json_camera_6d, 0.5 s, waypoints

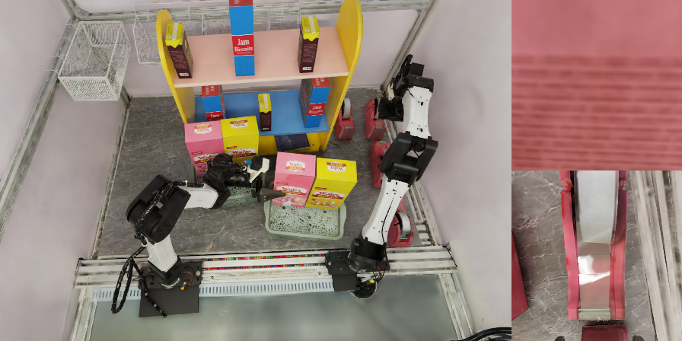R 484 -199 1070, 6 19 98, 99 13 -8, 39. L 79 31 879, 99 6 -9, -10 88 -47, 84. Camera 992, -2 -47 -88
{"right": {"position": [0.484, -0.199, 1.070], "rotation": [0.145, -0.974, 0.176, 0.988, 0.132, -0.083], "gripper": 0.039}, "left": {"position": [0.079, 0.031, 0.879], "rotation": [-0.047, -0.476, -0.878, -0.098, 0.877, -0.470], "gripper": 0.084}}

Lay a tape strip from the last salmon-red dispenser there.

{"right": {"position": [0.484, -0.190, 1.109], "rotation": [0.141, -0.975, 0.173, 0.988, 0.128, -0.087], "gripper": 0.040}, "left": {"position": [0.079, 0.031, 0.879], "rotation": [-0.047, -0.484, -0.874, -0.105, 0.872, -0.478], "gripper": 0.084}}
